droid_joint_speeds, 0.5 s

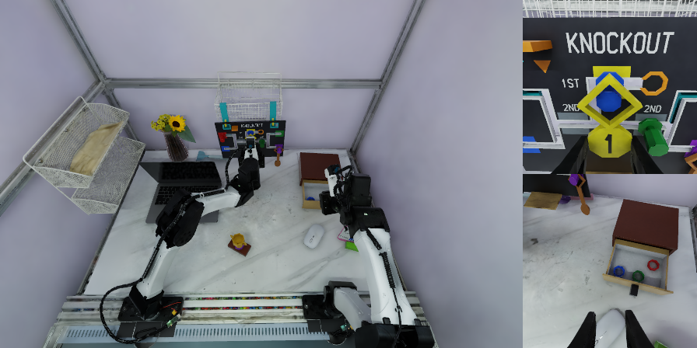R joints -3 57 58 -44 -10 -10, 297 -286 234, 72 15 -67, 20 -98 0, 26. L joints -41 133 97 39 -43 1, 546 -26 224, 100 3 4, 3 -100 3, 35. Camera -130 -54 881, 63 -1 -78, -1 -100 1

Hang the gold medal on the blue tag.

[0.00, 0.00, 0.00, 0.00, 0.00, 0.00, 0.71, 0.01, 0.02, 0.03, -0.01, 0.01, 0.00, 1.00]
